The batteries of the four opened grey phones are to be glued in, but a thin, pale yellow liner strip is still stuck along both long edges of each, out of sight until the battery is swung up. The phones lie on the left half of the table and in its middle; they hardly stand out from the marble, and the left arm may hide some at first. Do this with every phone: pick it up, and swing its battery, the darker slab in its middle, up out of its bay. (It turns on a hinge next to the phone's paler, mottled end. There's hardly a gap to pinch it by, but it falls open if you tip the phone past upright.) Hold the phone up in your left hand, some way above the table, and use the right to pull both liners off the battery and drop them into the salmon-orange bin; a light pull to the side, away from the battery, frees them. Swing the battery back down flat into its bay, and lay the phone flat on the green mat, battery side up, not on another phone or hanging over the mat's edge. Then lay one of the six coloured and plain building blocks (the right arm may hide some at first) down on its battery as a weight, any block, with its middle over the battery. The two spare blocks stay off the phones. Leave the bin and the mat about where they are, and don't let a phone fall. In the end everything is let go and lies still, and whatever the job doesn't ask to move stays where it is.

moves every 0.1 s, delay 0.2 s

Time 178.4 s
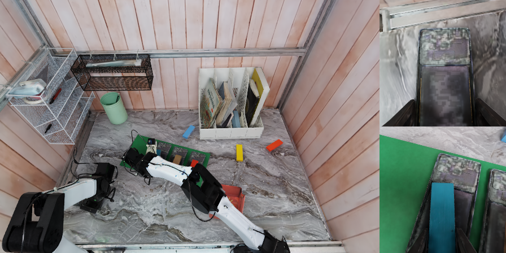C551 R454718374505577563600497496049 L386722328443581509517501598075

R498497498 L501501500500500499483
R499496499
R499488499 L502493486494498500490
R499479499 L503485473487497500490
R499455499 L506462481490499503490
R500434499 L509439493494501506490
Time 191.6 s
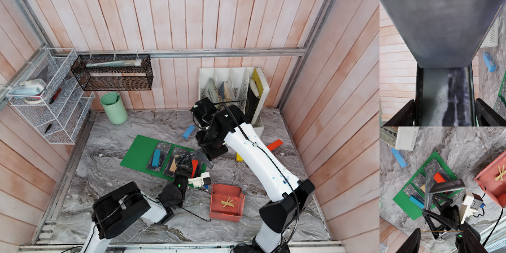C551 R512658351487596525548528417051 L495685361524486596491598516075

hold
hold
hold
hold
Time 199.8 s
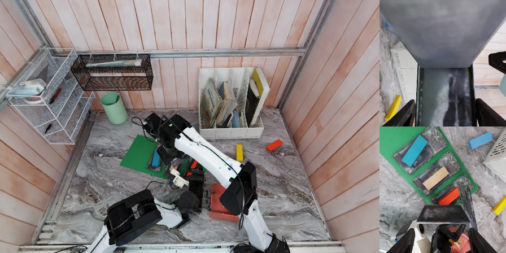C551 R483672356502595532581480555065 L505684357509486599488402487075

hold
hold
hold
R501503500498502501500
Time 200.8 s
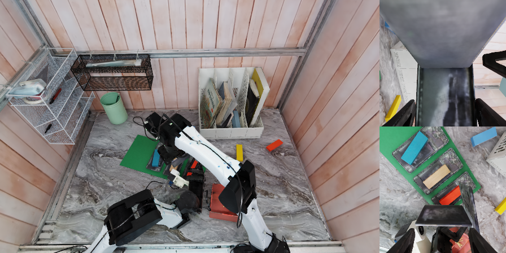C551 R484674357501596528582483555065 L505684357509486599488402487075

R501508500
R500503501
hold
hold
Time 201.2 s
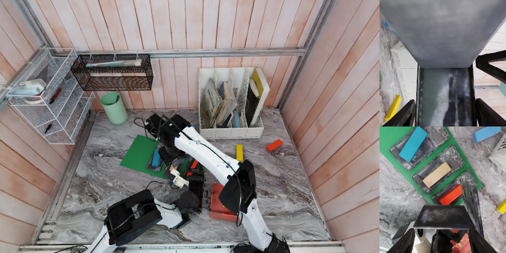C551 R484676356502596527582483555065 L505684357509486599488402487075

hold
hold
R501498501
R501497501
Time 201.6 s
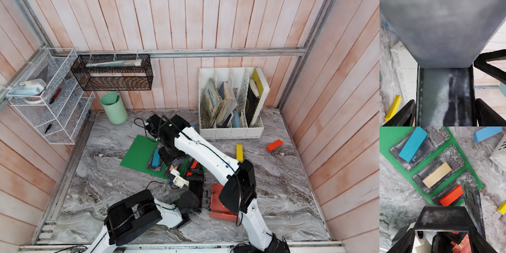C551 R484677356503596526582483555065 L505684357509486599488402487075

R501497500
R500497499
R500497499
R500497499
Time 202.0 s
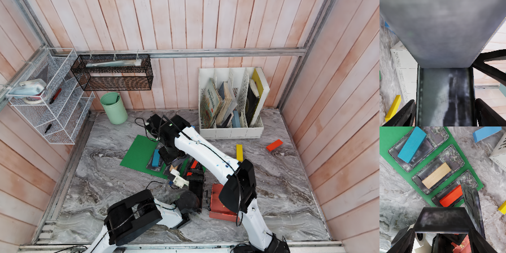C551 R484678357502596526583483553065 L505684357509486599488402487075

R500497499
R500497499
R500497499
R500497499
R500497499
R500497499
R500498499
R500499500
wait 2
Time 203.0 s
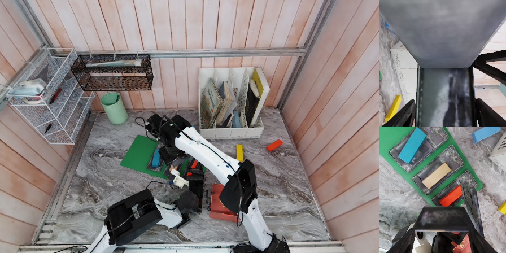C551 R484677357502596527583483553065 L505684357509486599488402487075

hold
R501501500
R501503500
R502504500
R501505501
R501504502
R500504503
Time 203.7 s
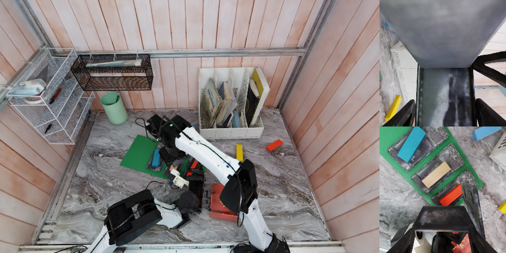C551 R485678356503596526583483553065 L505684357509486599488402487075

R500502502
R500501502
R500501503
R500501502
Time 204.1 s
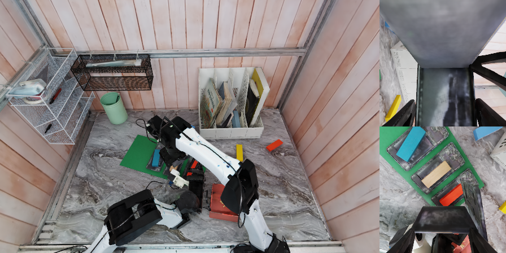C551 R485678356502596526583483553065 L505684357509486599488402487075

R500501502
R500501502
R500501502
R500501502
R500501502
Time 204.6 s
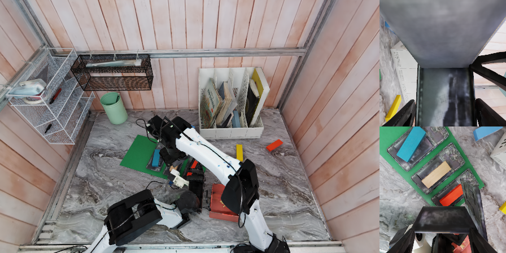C551 R485679356502596527583484553065 L505684357509486599488402487075

hold
hold
hold
hold
hold
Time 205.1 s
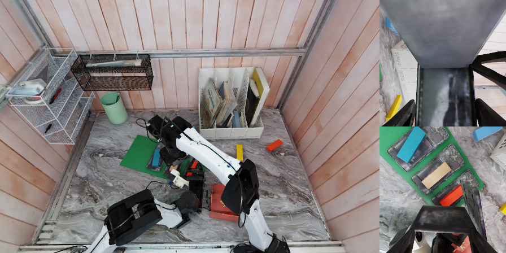C551 R485679357502596527583484553065 L505684357509486599489402487075

R500501500500500500477
R501501500500500500477
R500501499500500500487
R500500499499500500492
R500500499499500499492
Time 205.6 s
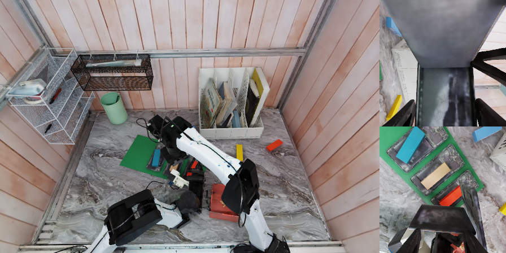C551 R485679357502596527583484553051 L505684357509486599489401487075

R500500499499500499492
R499492498
R498484497
R496472496505500503490
R495461495512501508490 L500505501
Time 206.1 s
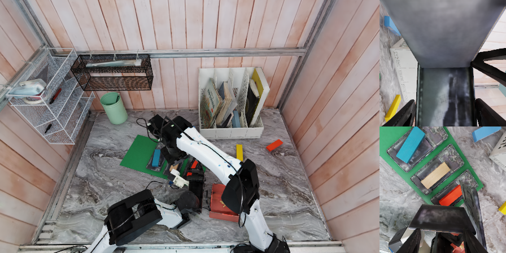C551 R485677357502596526583484554051 L505683356510484598488402485075

R494450497519502512490 L500507501497498501490
R493436496525502516490 L499508502497498501490
R491433496524502518490 L498509502496498501490
R490435497522502518490 L498516502495498503490
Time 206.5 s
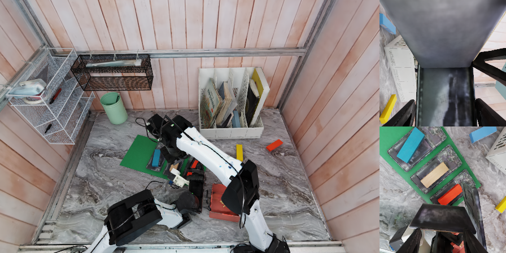C551 R486674356502595532583481552051 L506679356510481598485403482075

R491449500517502515490 L497522503494498505490
R495478503509503507490 L498510502
R495500506504503501490 L498499501
R495506505 L498493501
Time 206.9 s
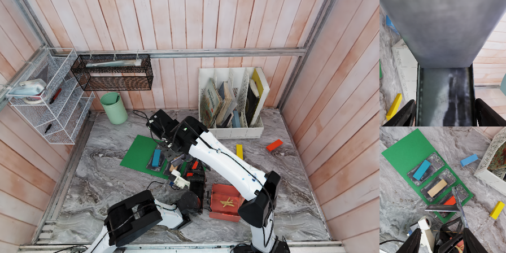C551 R484656354486586549585485550051 L506686356509488599489401489075

R495507504 L499492500502500498490
R495507504 L499493500
R495506503 L500493499
R496505502 L500493499
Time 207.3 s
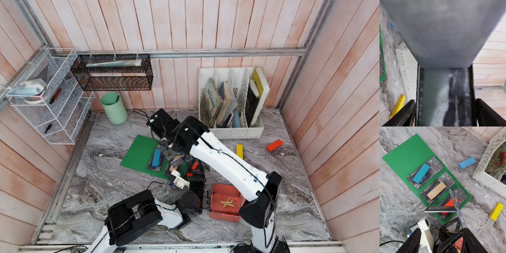C551 R484656355487586550586485549051 L505686356509488599489401489075

R498503501 L500494499
L500496500
L501497500
L501497500
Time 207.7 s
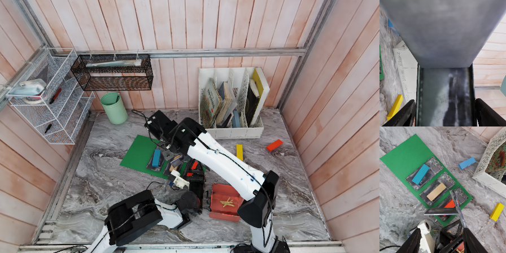C551 R483657355488585551586484548051 L505685356509487599488402488075

L501498500
L501498500
L501498500
L501498500
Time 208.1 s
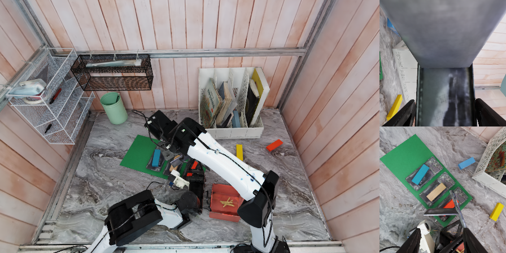C551 R483657355488585551587484548051 L505685356509486599488401487075

L501498500
L501498500
hold
L501498500
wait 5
R508501495498501501490 L497498501501500505490
R515502491497501502490 L494497502501499510490
R537502479495503504490 L485496506501497524490
R553494469495505509490 L476495508501494536490
R568485462496507512490 L468494512501494547490
R572482460497507514490 L464495513500495554490
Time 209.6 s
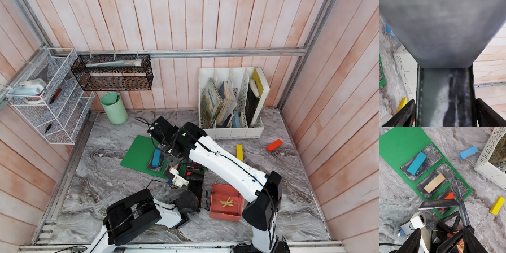C551 R492664349493590544586483548051 L502684358509487599506401487075

R570488459497506512490 L458503515495503552490
R569495458495504510490 L454511517489509549490
R561508461494503508490 L451518519483515544490
R556518462493501507490 L451524520479519540490
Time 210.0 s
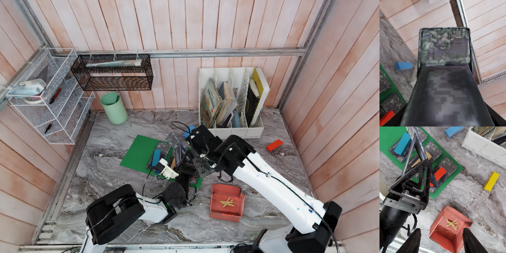C551 R517660336487589543591494540051 L487682363512495599551415489075

R537540470493500506490 L453531517476522539490
R522556479493499506490 L455538514473523539490
R505565489495498506490 L456542511472524539490
R497563499498499508490 L456542510471525538490
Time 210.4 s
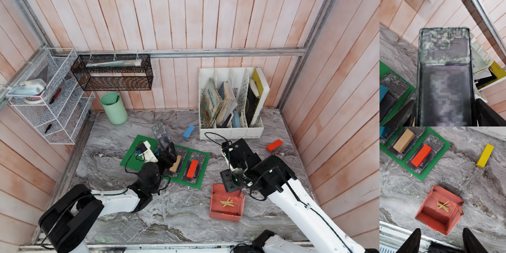C551 R535672325487592537594499534051 L466683373523519596578437494075

R491547506502499509490 L456534511472525536490
R490533509504500510490 L455527511473525535490
R489517511506499509490 L456531508474524534490
R490510511506499508490 L457542506474523535490
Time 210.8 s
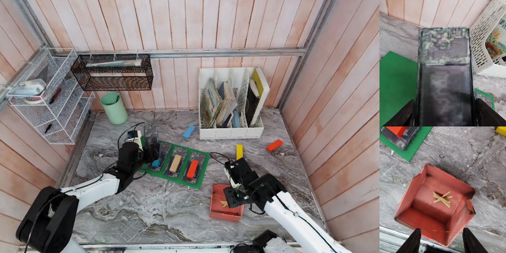C551 R537694322487595529594503533051 L448691380527552581594466491075

R491503509505498506516 L466560500474520531490
R493499507504498505516 L472568494475517527490
R494497505503499505513 L482556491481513519490
R496497503502499504500 L488538495487509514490
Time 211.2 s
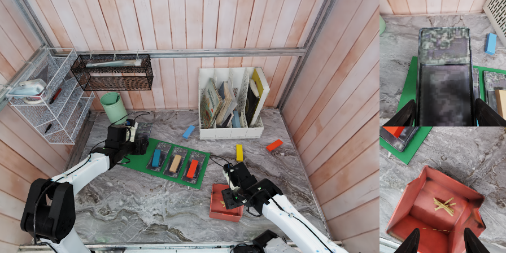C551 R536698323484593532594505533065 L436700384521574563597492477075

R497497502502499503500 L493519500494505508490
R497497501502499503500 L496509504498502505490
R497497501502499503500 L496507504499500503490
R497497501501499503500 L496508503
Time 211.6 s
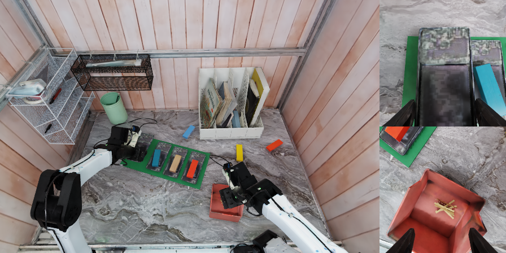C551 R535698324483593533594506533066 L434707382519582554595499469075

R498498501 L496507504
L496507504
L496507504
L496506502
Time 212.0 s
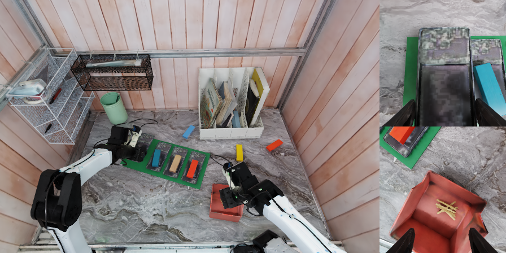C551 R535697324480592533594508534066 L434708382519582554595499468075

L497503501
hold
hold
hold
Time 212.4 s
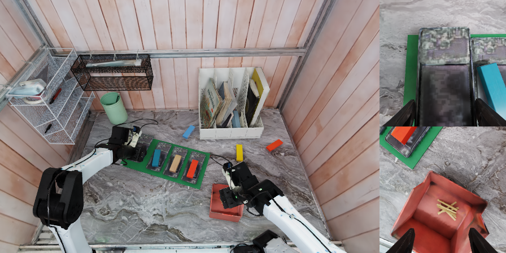C551 R534697324480592533594508534066 L433709383517583553595500469075

hold
hold
R502493506501502500500 L500506500
R504487512502504499500 L500511500
R510475531505508499500 L500519500
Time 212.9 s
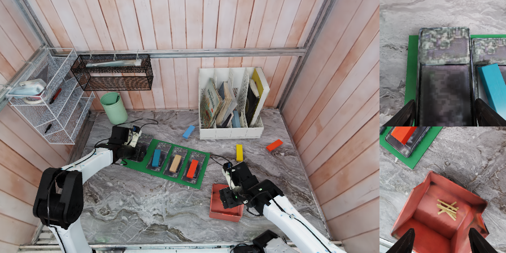C551 R535697324480592533594508534066 L433709383516583553595501470075

R515465547508511498500 L499525499
R522474566511515498500 L499526497
R526487576512516497500 L499525496
R528503582513517496500 L499520498
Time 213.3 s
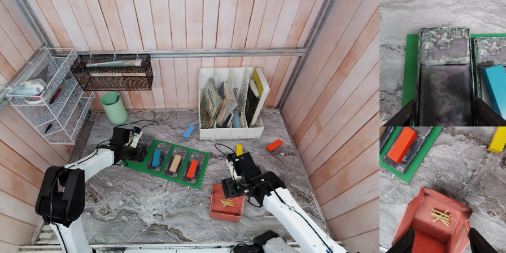C551 R539690336484590540597508523066 L432714383516583553595501470075

R527507587515517496500 L500516499
R524512587518516496489 L500513498
R523516587519516497489 L500513497
R520515577518515497494 L500511496
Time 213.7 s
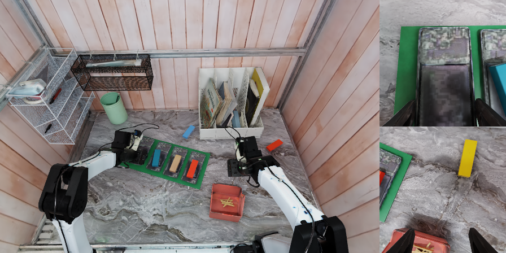C551 R548697358495588547600503505062 L432718383516583553595501470075

R518512568517514498500 L500509496
R513501554516511499500 L500508496
R510495543514509499500 L500508495
R507491530511507499500 L500508495
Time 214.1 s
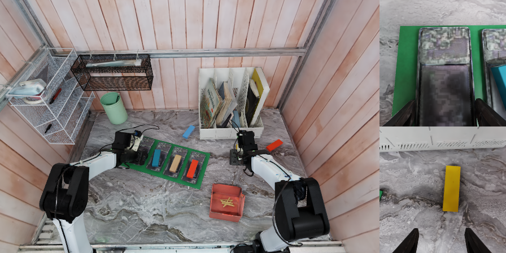C551 R553707375503584555600500495056 L432719384516583554595501470075

R504490521508506499500 L500507495
R504492514505505500500 L500505498
R503494511504504500500 L500502500
R503495510503503500500
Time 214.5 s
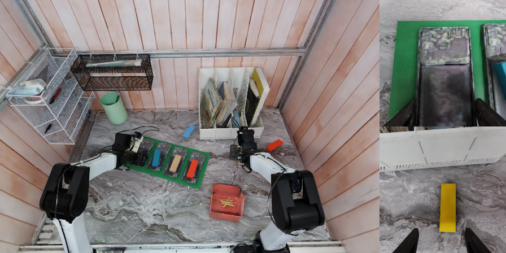C551 R554706380505580560600500491056 L432720383516583553595501470075

R503496510503503500500
R502497508502503499500
R502498505 L500501498
R501499502 L500501498
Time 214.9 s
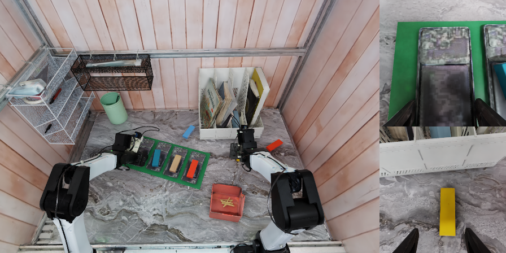C551 R555705382507578562599500490056 L432720383516583554595501470075

hold
L500501498
hold
L500501498
